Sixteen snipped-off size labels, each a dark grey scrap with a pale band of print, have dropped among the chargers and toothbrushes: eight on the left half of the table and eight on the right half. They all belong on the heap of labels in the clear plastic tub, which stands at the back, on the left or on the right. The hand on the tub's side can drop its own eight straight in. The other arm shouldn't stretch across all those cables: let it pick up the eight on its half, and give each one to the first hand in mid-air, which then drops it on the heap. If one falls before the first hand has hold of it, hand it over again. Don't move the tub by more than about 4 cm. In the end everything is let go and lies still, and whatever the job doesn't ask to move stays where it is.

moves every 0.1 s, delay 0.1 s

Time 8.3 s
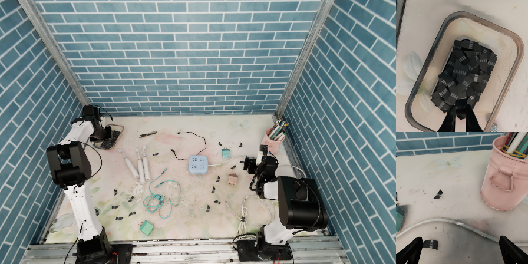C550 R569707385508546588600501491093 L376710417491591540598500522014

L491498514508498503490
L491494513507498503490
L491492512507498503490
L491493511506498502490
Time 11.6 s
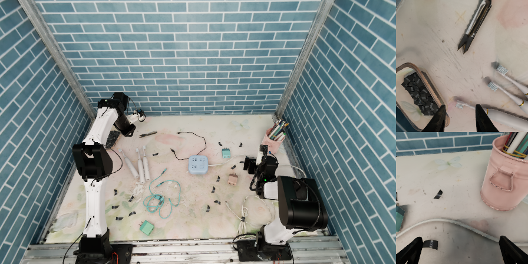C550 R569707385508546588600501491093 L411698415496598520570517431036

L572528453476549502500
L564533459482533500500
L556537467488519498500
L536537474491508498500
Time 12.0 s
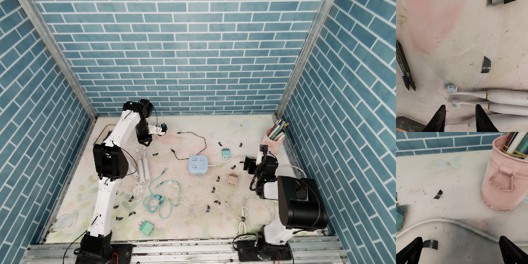C550 R569707385508546588600501491093 L435711403496600500529501404036

L523526486498503497500
L514510498503500495500
L507505500503499495500
L506495500503499495500
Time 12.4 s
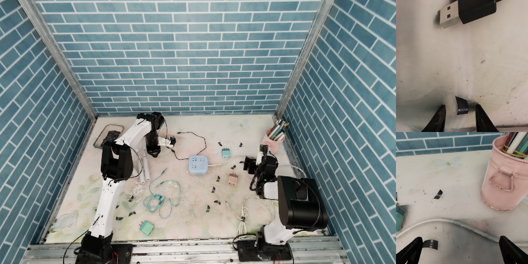C550 R569707385508546588600501491093 L440722400495600497525498403036

L506496497501499496500
L505495495500499496500
L505495494499499497500
L504495494499499497500
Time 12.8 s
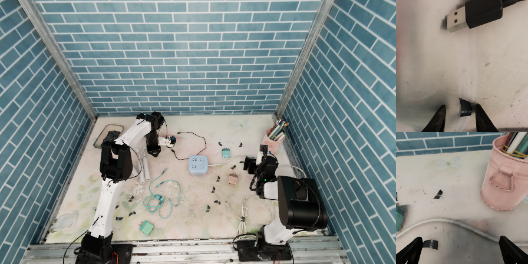C550 R569707385508546588600501491093 L440722401496600499525500403036

L504495494499499497500
L504495494499499497500
L504495494499499497500
L504495495499499497500
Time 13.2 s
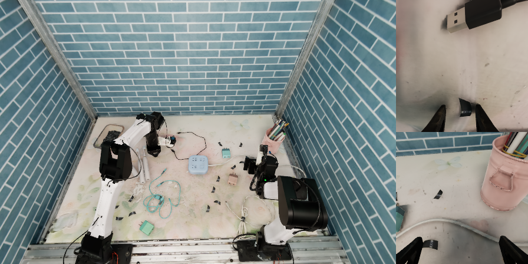C550 R569707385508546588600501491093 L441722400497600499526500403036

L503496495
L501495497
L500496498
L499496499
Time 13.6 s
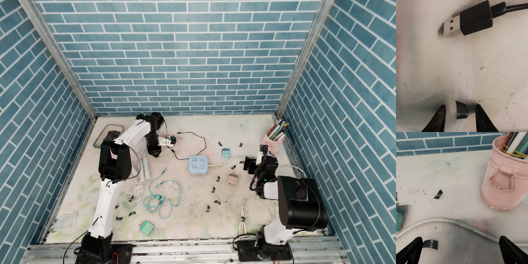C550 R569707385508546588600501491093 L442722400500600499526499404036

L499496499
L499496499
L499498499
hold
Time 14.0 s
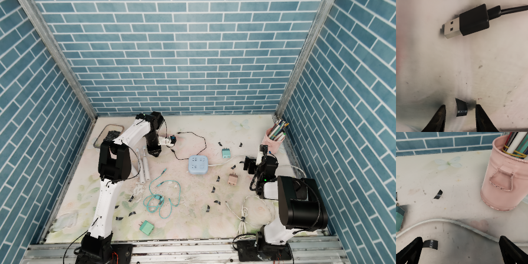C550 R569707385508546588600501491093 L442720400500600499526499404036

hold
hold
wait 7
L499503500499500501500
L499506499
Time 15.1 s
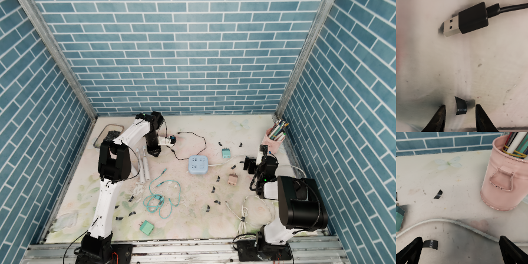C550 R569707385508546588600501491093 L442720400499600499526499404036

L499509499498500501500
L499511499497500501500
L499514498497500501500
L499516498496500501500
L500519498496501501500
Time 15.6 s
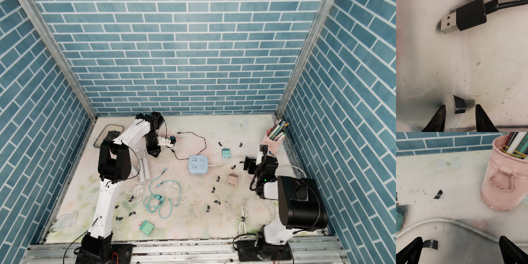C550 R569707385508546588600501491093 L441720399499600498526499404036

L500522497495501501500
L500524497495501501500
L499525497495500501500
L500522497495500501464
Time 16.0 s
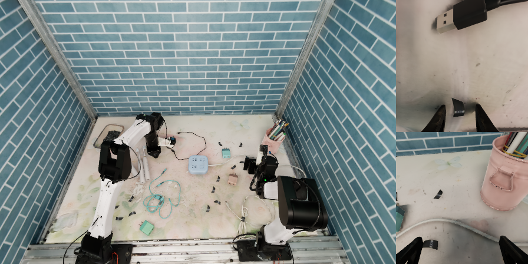C550 R569707385508546588600501491093 L441722399498600497526497404036

L500522497496501501464
L500522496495501501486
L500522496495501501488
L500522496495500501488
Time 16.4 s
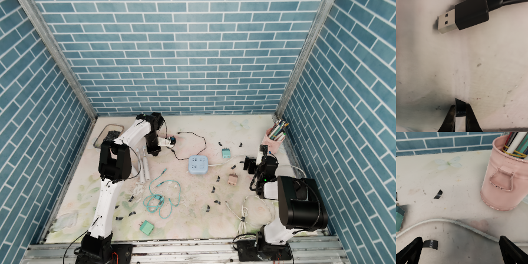C550 R569707385508546588600501491093 L441722399498600497526498404013

L499522496495500501488
L500515498497500500490
L500508499499500500490
L501496500500501499490
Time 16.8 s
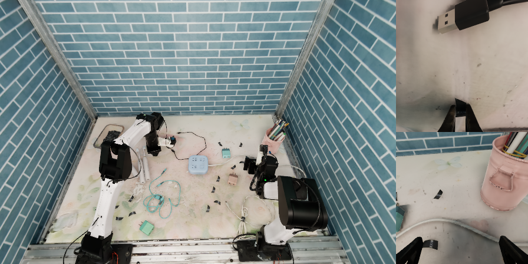C550 R569707385508546588600501491093 L441722399498600497526497404013

L502485502502501499490
L496466504503498499490
L491447508504496499490
L472435516510479499490
L452434520514462500490
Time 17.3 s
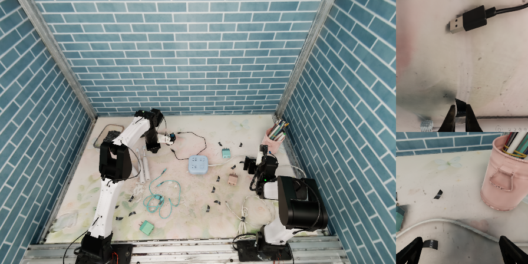C550 R569707385508546588600501491093 L440712403500600502530502405013

L434447519517445498490
L428444525523437497490
L429445532530433493490
L432447542535432490490
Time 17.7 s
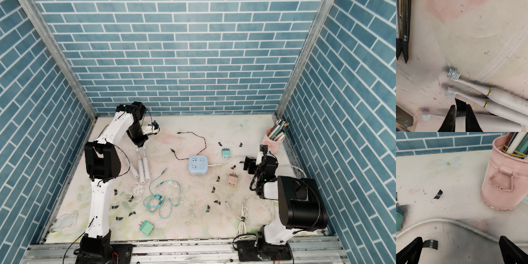C550 R569707385508546588600501491093 L421706405495600507571508430013

L430457545537434487490
L427463549537436484490
L424471550534447485490
L424474552532457487490
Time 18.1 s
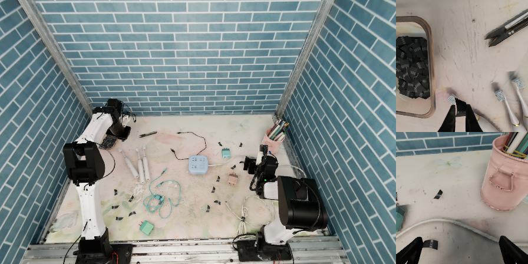C550 R569707385508546588600501491093 L394703414491595529599510498013

L438487546525474491490
L454505540518487494490
L477516530512496497490
L493516522510500499490
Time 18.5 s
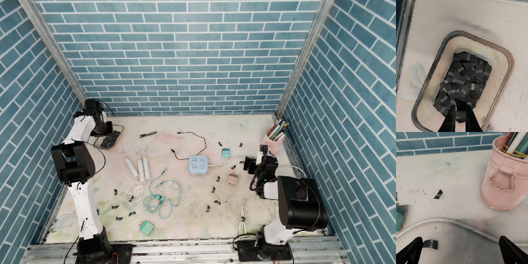C550 R569707385508546588600501491093 L375707421488591539597503522013

L502502518510501500490
L502493517510501500490
L501486517510501501490
L501485515509501501490
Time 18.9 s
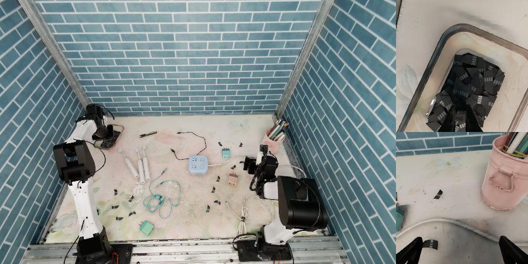C550 R569707385508546588600501491093 L374713423489591541597502523013

L502487512507501501490
L502486511507500500490
L502486510507500500490
L502487509506500500490
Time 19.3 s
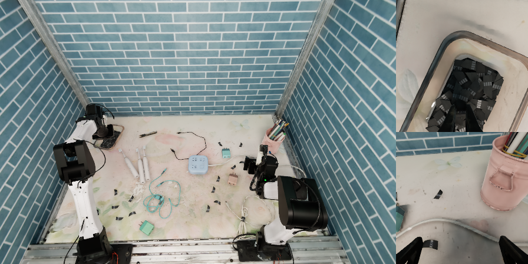C550 R569707385508546588600501491093 L374713425489590543597501523013

L502488506504501500490
L501487505503500501490
L501488503
L500488503
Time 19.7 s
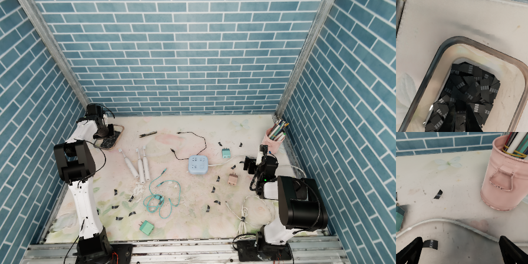C550 R569707385508546588600501491093 L375713426489589544597501522013

L498488503
L497489502
L497489502
L498491501
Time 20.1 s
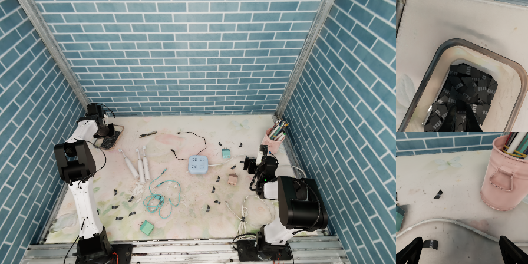C550 R569707385508546588600501491093 L375712426489589545598500522013

L498493501
L498496500
hold
L499502497
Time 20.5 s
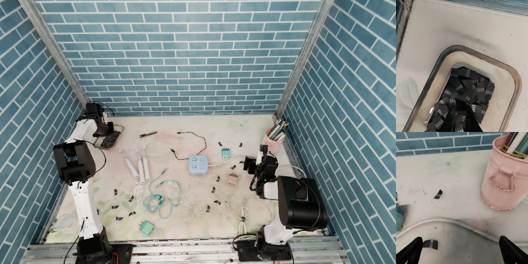C550 R569707385508546588600501491093 L375710427489588547597500522013

L499502497
L499502498
L499502498
L499502498
L499502499
